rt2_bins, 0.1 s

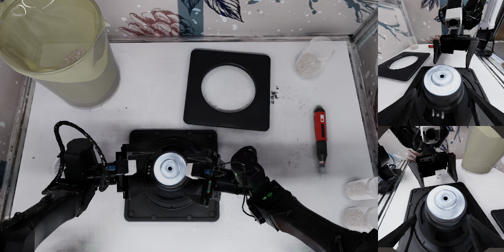R 248 14 111, 17 90 -40, 98 -19 0, 95. L 262 115 113, 11 -97 -20, -99 -11 -4, 94. Camera 147 2 848, 31 1 -95, 0 -100 -1

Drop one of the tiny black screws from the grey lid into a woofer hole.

0 128 128 128 128 128 128 0 128 128 128 128 128 128 0
